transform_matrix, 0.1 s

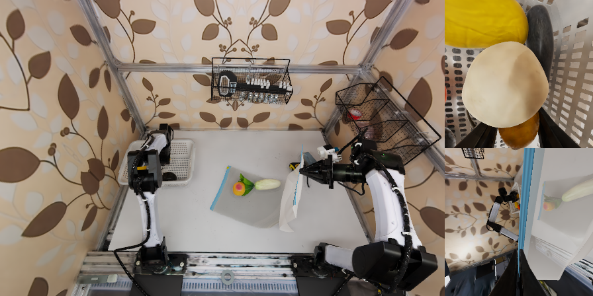R 238 -210 323, 30 86 -41, -15 -38 -91, 3. L 485 392 36, 16 29 -94, 98 9 20, 53. Camera -123 62 889, 63 1 -78, 1 -100 0
right matrix: 0.941 -0.155 0.301 0.238 -0.338 -0.380 0.861 -0.210 -0.019 -0.912 -0.410 0.323; gripper: 0.003
left matrix: -0.142 0.976 0.163 0.485 0.952 0.089 0.292 0.392 0.270 0.197 -0.942 0.036; gripper: 0.053

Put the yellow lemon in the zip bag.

right matrix: 0.941 -0.154 0.301 0.238 -0.338 -0.380 0.861 -0.210 -0.019 -0.912 -0.410 0.323; gripper: 0.000
left matrix: -0.136 0.976 0.167 0.479 0.953 0.083 0.291 0.386 0.270 0.199 -0.942 0.068; gripper: 0.049
